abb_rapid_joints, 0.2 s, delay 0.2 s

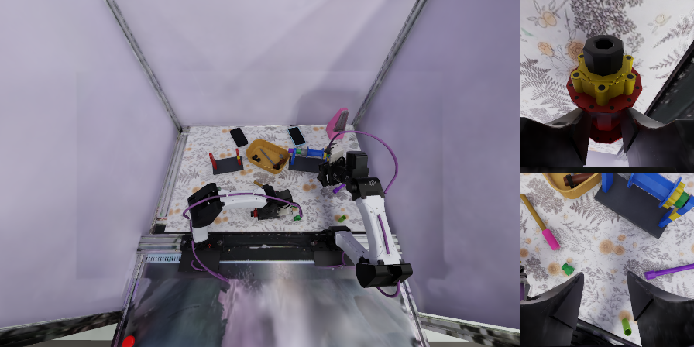R joints 2 52 60 -51 -17 -15, 241 -250 239, 69 33 -65, 43 -90 0, 54. L joints -70 107 74 -56 -6 15, 133 29 49, 12 2 -99, -99 -9 -12, 34. Camera -174 11 958, 51 2 -86, 1 -100 -2
T_ROB_R: MoveAbsJ [2.5,51.8,60.0,-50.9,-17.2,-14.7], vmax, fine, tool0;
T_ROB_R: g_MoveTo 54.1;
T_ROB_L: MoveAbsJ [-69.6,106.8,73.6,-55.9,-6.4,15.0], vmax, fine, tool0;
T_ROB_L: g_MoveTo 34.1;

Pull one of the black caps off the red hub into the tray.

T_ROB_R: MoveAbsJ [2.7,52.0,59.8,-50.3,-17.6,-14.8], vmax, fine, tool0;
T_ROB_R: g_MoveTo 53.7;
T_ROB_L: MoveAbsJ [-66.7,99.6,73.5,-50.7,-15.7,28.3], vmax, fine, tool0;
T_ROB_L: g_MoveTo 0.0;
